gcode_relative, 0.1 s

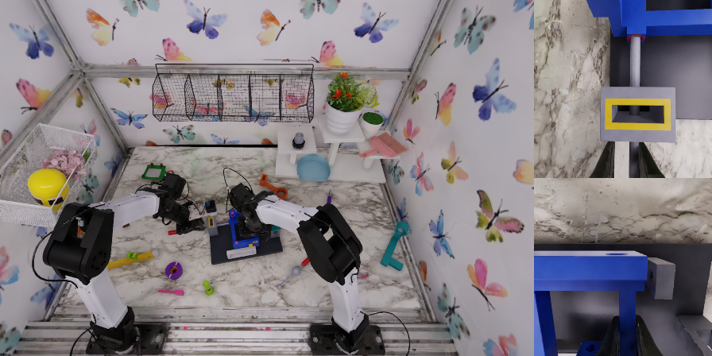R 323 -38 53, 25 6 -97, 20 -98 -1, 12. L 339 153 51, 14 -44 -89, -98 -21 -4, 21. Camera -125 -75 881, 63 -1 -77, 0 -100 1

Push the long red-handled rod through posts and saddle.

T1 G91 G1 X0.0 Y0.0 Z0.0 A0.0 B0.0 C0.0 S0.0
T2 G91 G1 X1.2 Y2.3 Z4.4 A0.0 B-0.4 C0.1 S20.7
